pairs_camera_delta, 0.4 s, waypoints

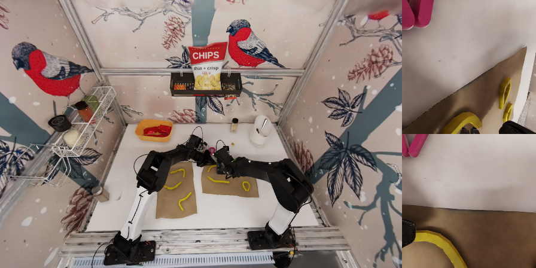R 134 191 928, 2 16 99, 100 1 -2, 0. L 76 171 963, 81 40 43, 59 -52 -62, 0. Camera 858, 2 -67 -74

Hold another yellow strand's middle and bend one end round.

R: position x=-1 y=-7 z=+20 rotation rx=+1.0 ry=-1.6 rz=+0.5 | L: position x=-2 y=+13 z=+10 rotation rx=-0.9 ry=-0.5 rz=+0.4
